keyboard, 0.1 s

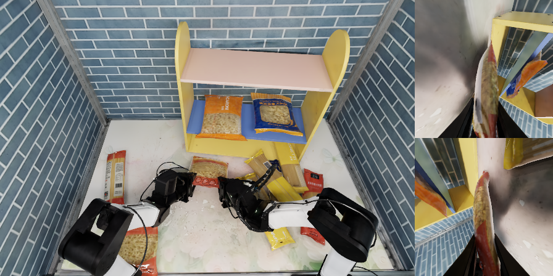R 45 797 449, -41 44 80, -2 87 -49, 24. L -57 800 467, 52 45 73, 4 -86 51, 33. Camera 882, 0 77 64, 100 1 0

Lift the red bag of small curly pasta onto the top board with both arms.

R> d1 r7 s17 i1 q1 l1 x24 L> r7 s17 i2 x33
